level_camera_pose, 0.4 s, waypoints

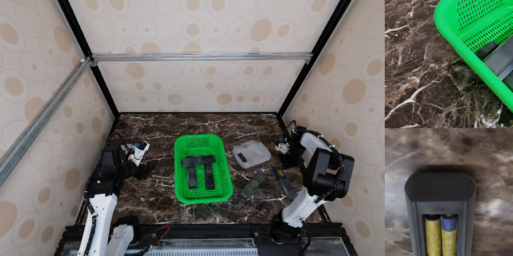R 482 809 424, 2 100 -6, 98 -1 19, 6. L -185 658 374, 45 57 68, 83 0 -55, 72. Camera 881, 1 76 65, 100 -1 0
R620702356502600494598499519006 L454665344545557568583500445072

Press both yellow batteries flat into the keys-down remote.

R620702355501600493598500520005 L454664344545557569584501445073
